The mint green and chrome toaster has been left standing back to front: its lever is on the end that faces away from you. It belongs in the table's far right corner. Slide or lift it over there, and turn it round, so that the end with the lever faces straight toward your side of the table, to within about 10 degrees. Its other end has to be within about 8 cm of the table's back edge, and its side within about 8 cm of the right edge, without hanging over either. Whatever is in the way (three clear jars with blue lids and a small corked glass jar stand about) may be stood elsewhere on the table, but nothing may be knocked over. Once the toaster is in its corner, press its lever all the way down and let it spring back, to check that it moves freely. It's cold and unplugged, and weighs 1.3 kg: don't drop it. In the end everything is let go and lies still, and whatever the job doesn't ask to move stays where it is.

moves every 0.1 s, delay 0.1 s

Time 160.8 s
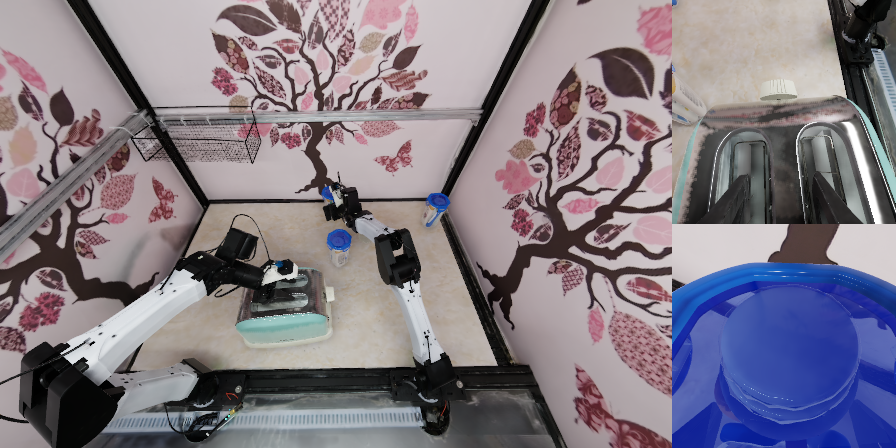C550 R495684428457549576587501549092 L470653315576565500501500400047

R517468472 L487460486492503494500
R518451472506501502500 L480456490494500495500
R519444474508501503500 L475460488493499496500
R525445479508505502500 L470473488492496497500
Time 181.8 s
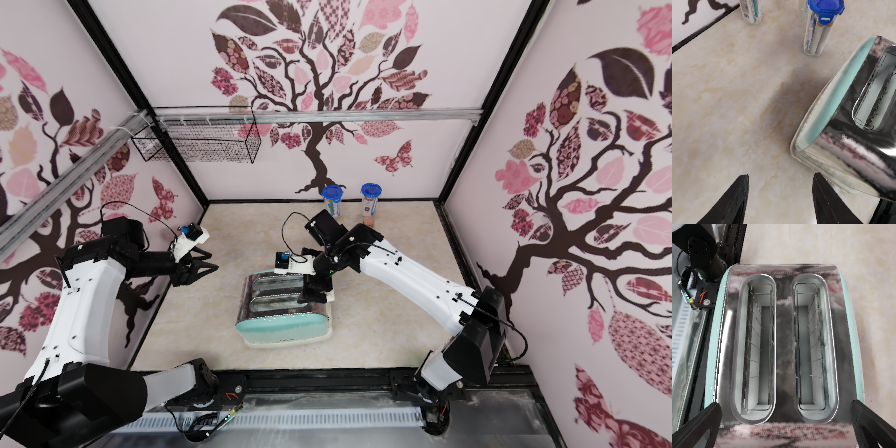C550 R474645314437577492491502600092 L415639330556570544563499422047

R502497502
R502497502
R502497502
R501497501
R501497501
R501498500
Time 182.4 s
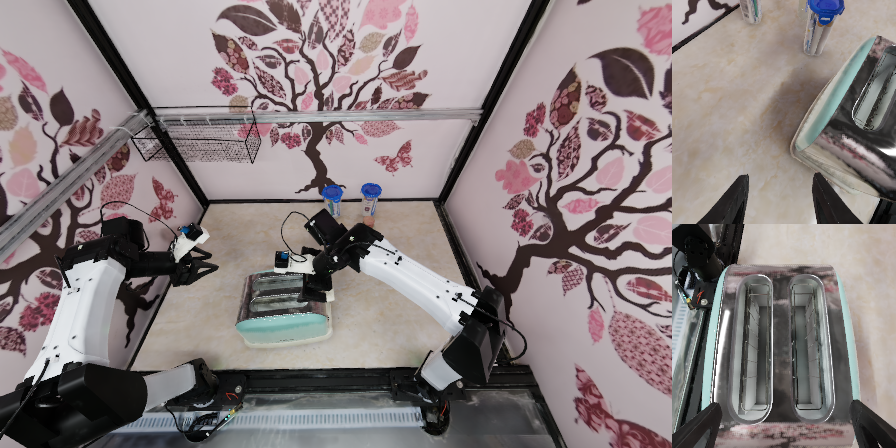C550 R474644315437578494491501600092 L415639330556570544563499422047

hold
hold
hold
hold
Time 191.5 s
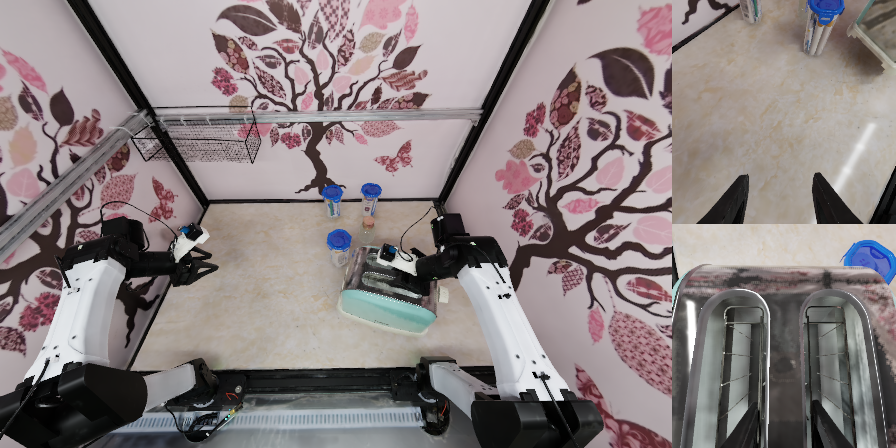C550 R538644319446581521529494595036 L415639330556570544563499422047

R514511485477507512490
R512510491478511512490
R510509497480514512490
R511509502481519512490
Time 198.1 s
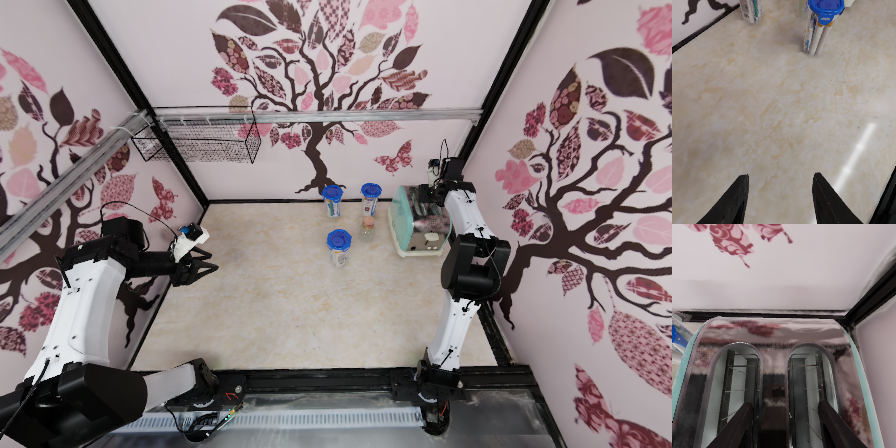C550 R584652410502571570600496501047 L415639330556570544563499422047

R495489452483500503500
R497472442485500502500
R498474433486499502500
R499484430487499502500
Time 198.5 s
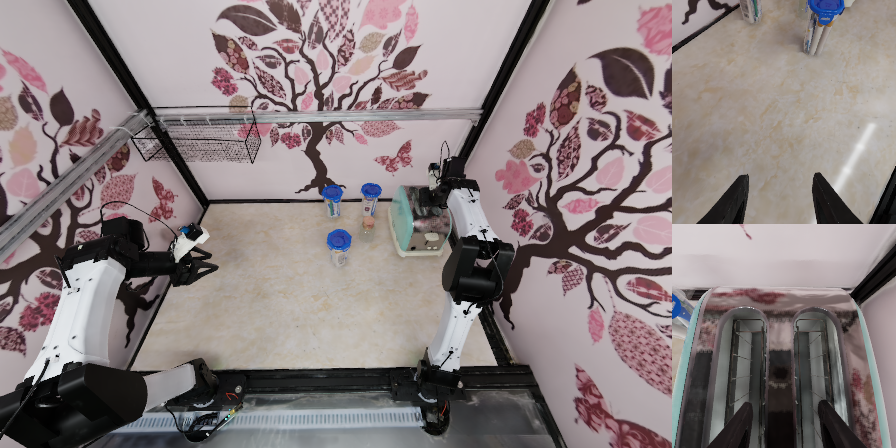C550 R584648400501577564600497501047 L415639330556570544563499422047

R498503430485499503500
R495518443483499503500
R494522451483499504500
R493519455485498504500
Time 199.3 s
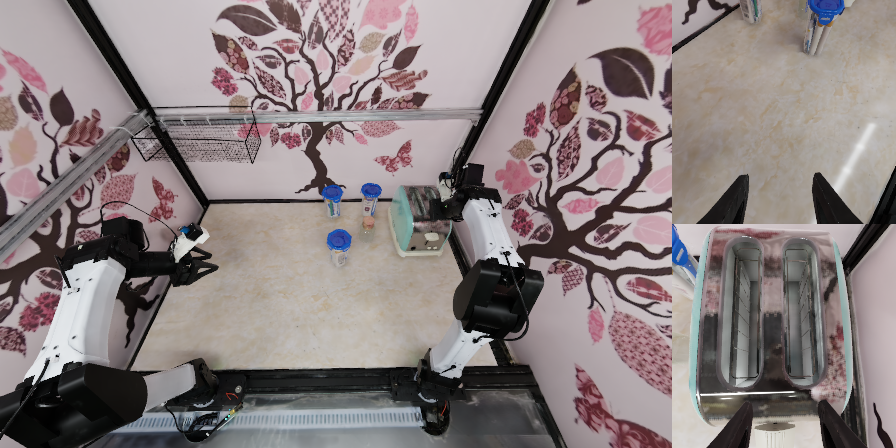C550 R585646380503582557600496501047 L415639330556570544563499422047

R493511466489498504500
R492512467488498504500
R492511467489499505500
R492510468489499505500
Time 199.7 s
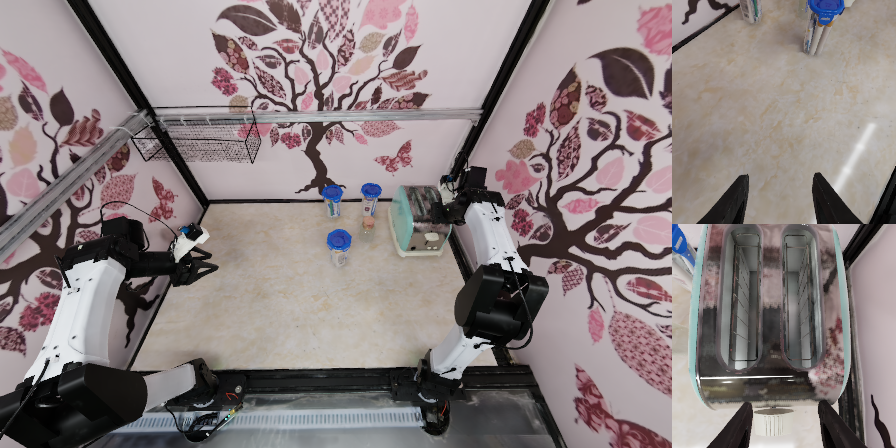C550 R586647378503583556600496501047 L415639330556570544563499422047

R492510469489499505500
R492509473490499505500
R491509475490498505500
R491510476490498505500
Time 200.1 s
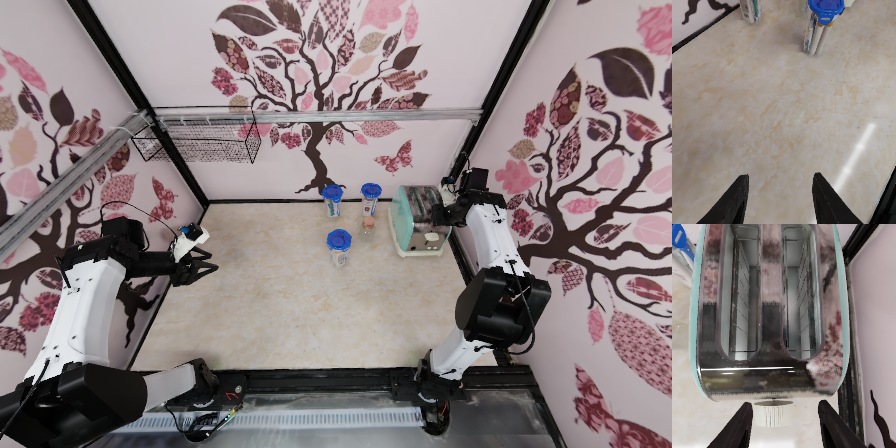C550 R586647376503583556600496501047 L415639330556570544563499422047

R492509476490499504500
R492509476490499504500
R493509478490499504500
R494508481492499504500
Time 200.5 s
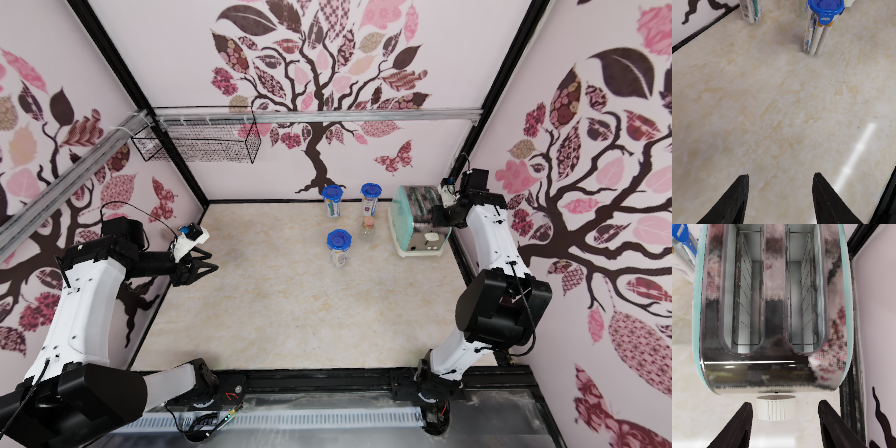C550 R585647374502584554600497502047 L415639330556570544563499422047

R495508485493500503500
R496506490495500502500
R497504494497500501500
R498502498
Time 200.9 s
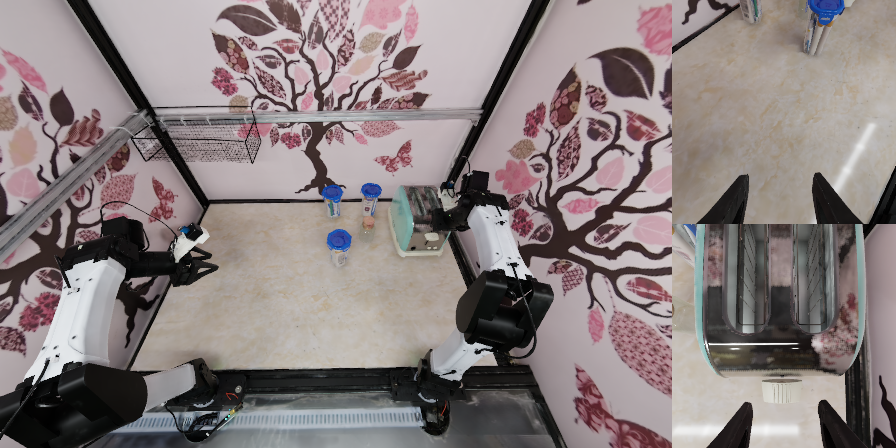C550 R584649370499587549600500502047 L415639330556570544563499422047

hold
hold
hold
hold
R500503502500500500462
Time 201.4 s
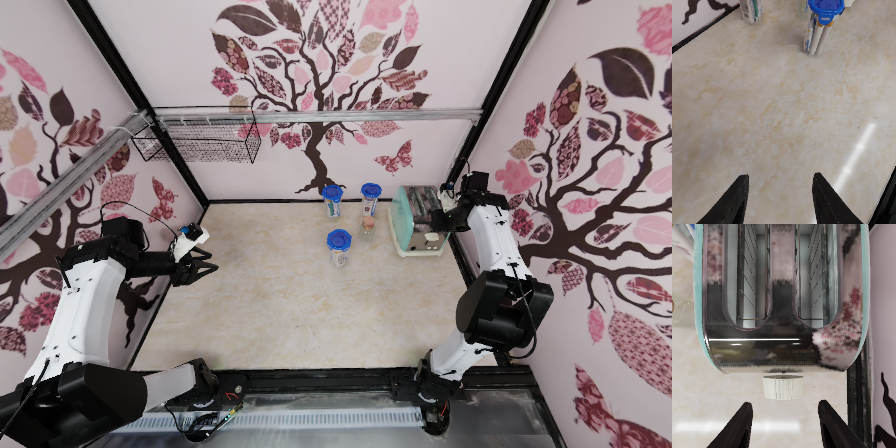C550 R584649369499588548600500502047 L415639330556570544563499422047

R500507502500501500462
R499514503500501500481
R499519504
R500526505
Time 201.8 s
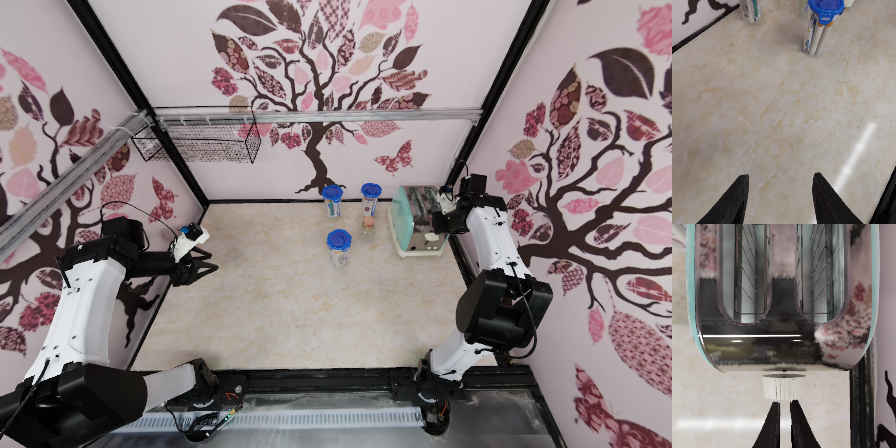C550 R583653368498589546600501502008 L415639330556570544563499422047

R500531507503502499500
R501531507504502498500
R502526508505501498500
R502521508505501498500
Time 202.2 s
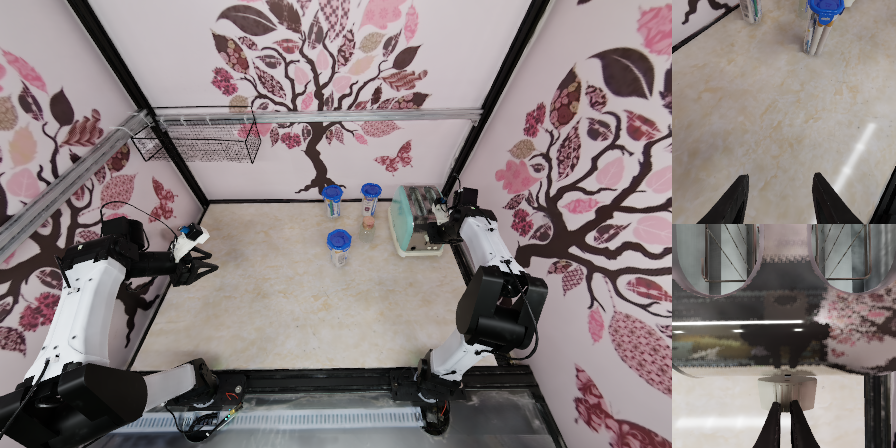C550 R583664367498589545600502501008 L415639330556570544563499422047

R502515507504501498500
R502515506503501499500
R501514506
R501515504
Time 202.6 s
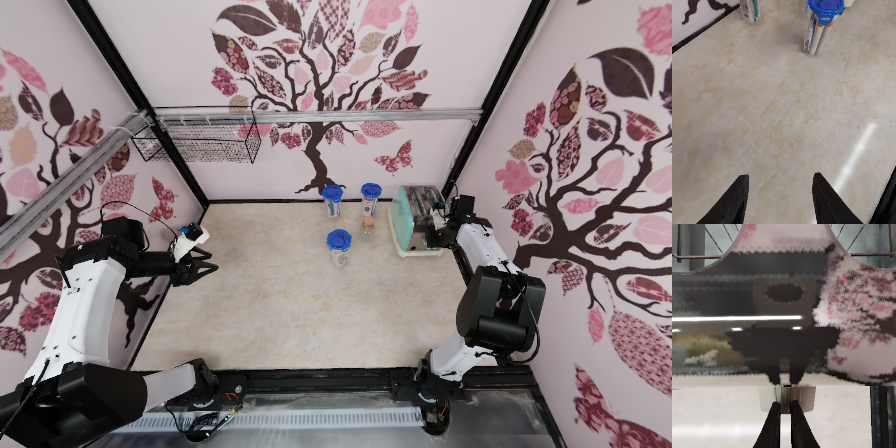C550 R583668367499588548600501501008 L415639330556570544563499422047

R501515504
R501515503
R501514502
R501515502
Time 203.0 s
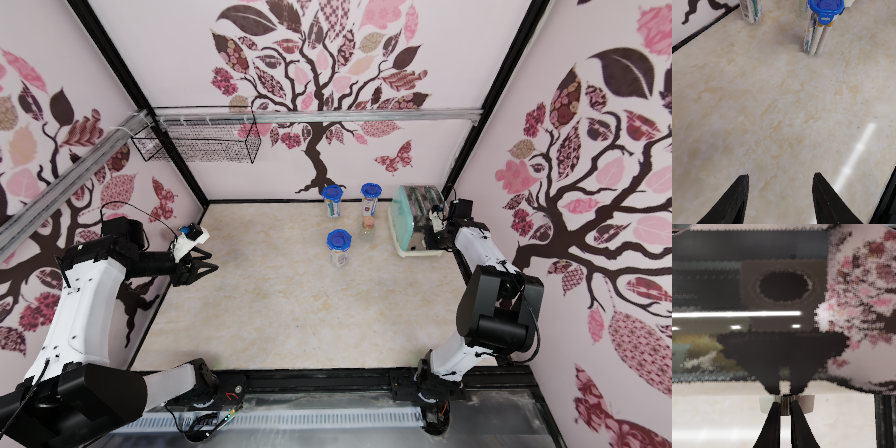C550 R583671368499587549600500501008 L415639330556570544563499422047

R501515501
R501513501
R501511501
R501510501
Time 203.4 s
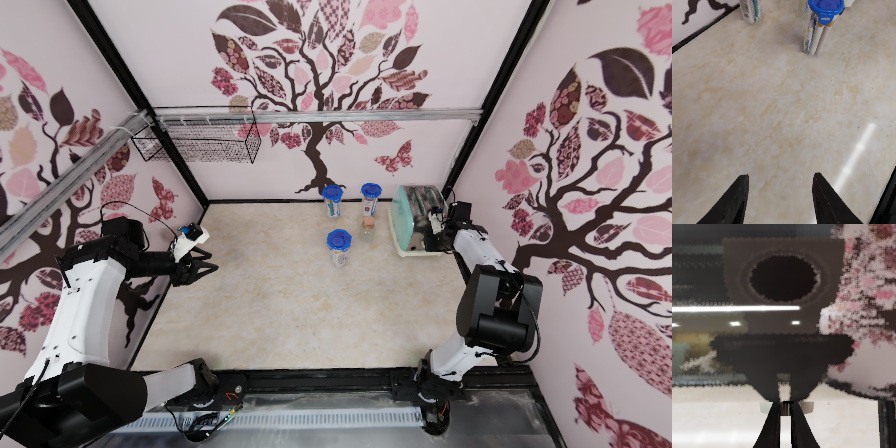C550 R583673368499587550600500501008 L415639330556570544563499422047

R501509501
R500509501
R500509500
R500508500
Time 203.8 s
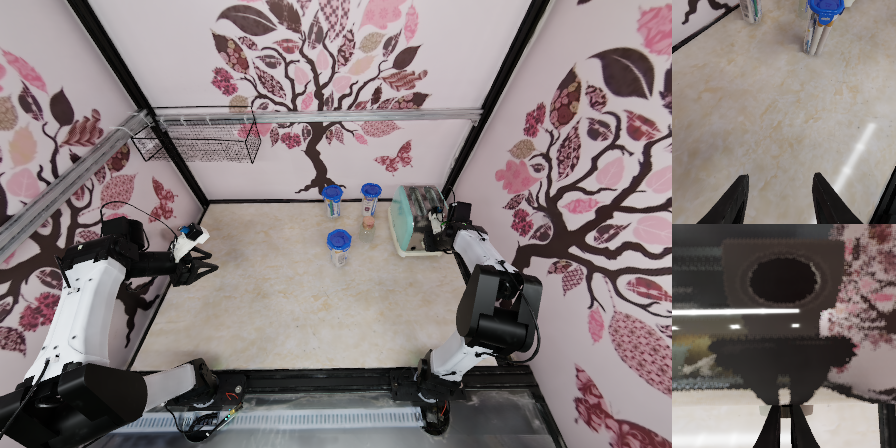C550 R583673368500586550600500501008 L415639330556570544563499422047

R500507499
R500507498
R500507498
R500507498
R500487496497500500540
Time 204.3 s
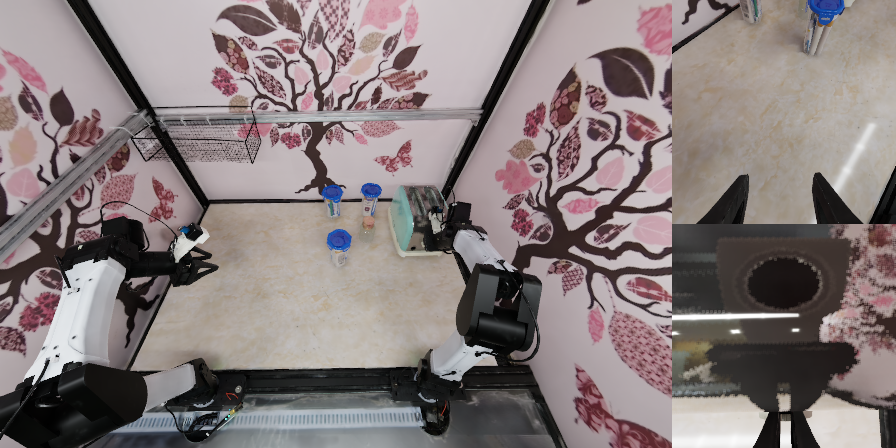C550 R583673369500586551600500501008 L415639330556570544563499422047

R500467495497500500540
R500447492498500500540
R501432490500500499540
R500428476500500499535
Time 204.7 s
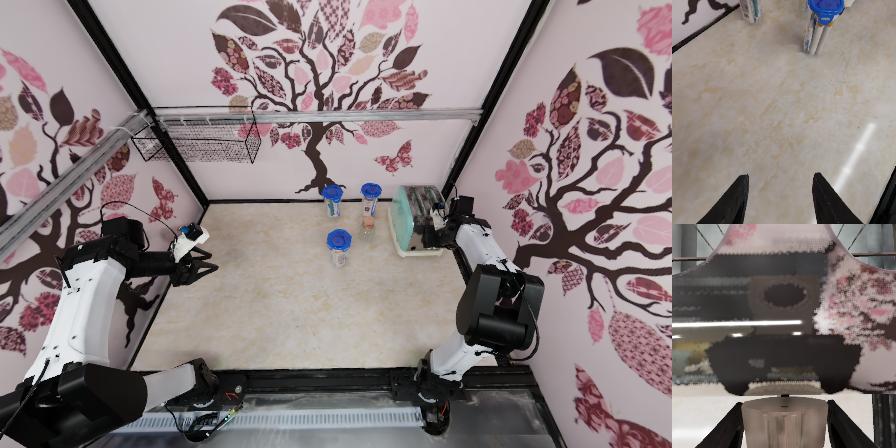C550 R583665369499588548600501501077 L415639330556570544563499422047

R499427463500500499515
R499444466
R500462476
R499480486
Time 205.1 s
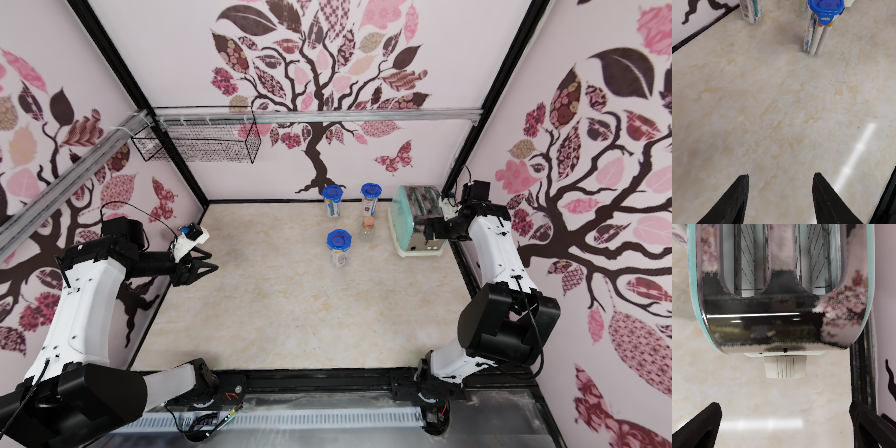C550 R583651362499588548600501499092 L415639330556570544563499422047

R499486492
R500484495503498498500
R501483497504498498500
R501483498504498498500
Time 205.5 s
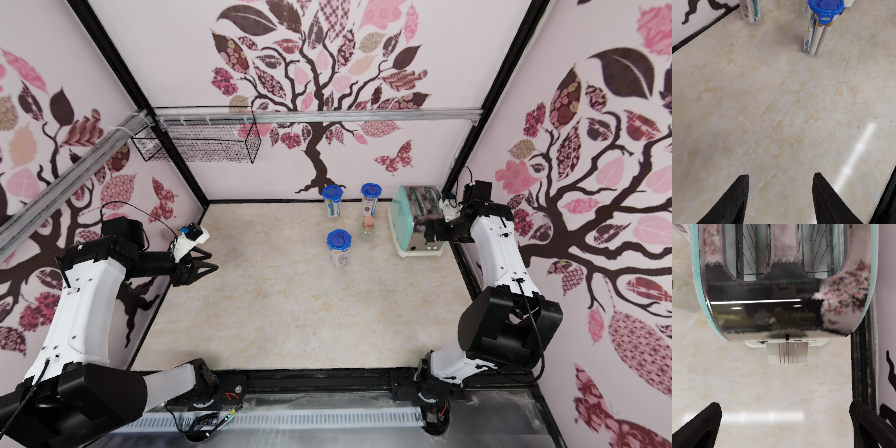C550 R583650360499589545600501500092 L415639330556570544563499422047

R501484500504499498500
R500488500503499499500
R500495500
hold
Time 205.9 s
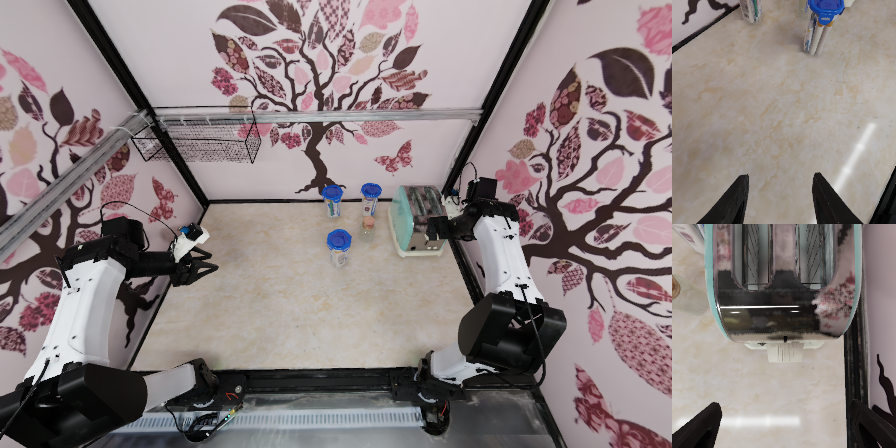C550 R583646360500588548600500501092 L415639330556570544563499422047

R500502500
hold
hold
hold
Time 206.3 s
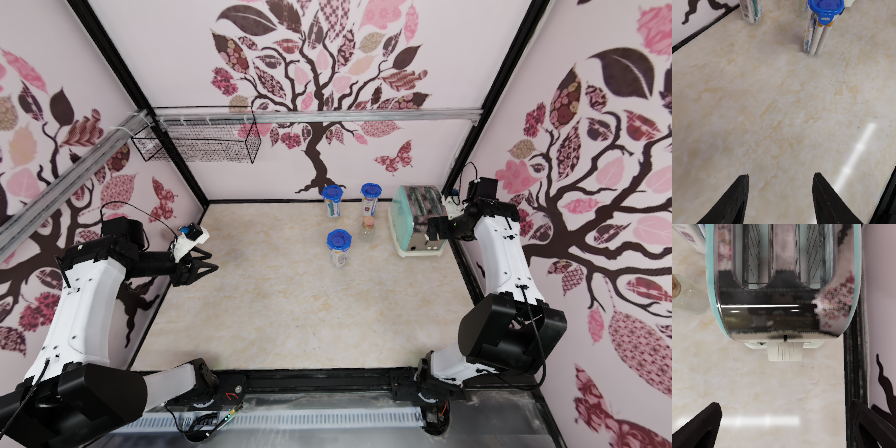C550 R583646359500588548600500501092 L415639330556570544563499422047

hold
hold
hold
hold
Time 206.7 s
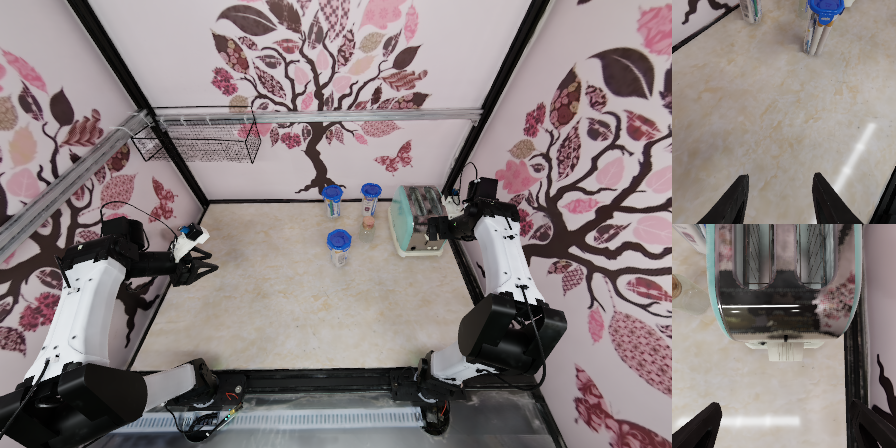C550 R583646359499588548600500501092 L415639330556570544563499422047

hold
hold
hold
hold
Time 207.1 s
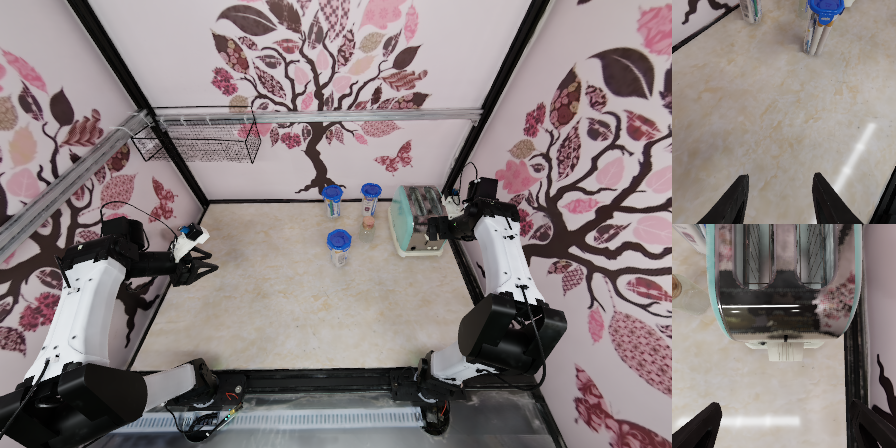C550 R583646359499588548600500501092 L415639330556570544563499422047

done
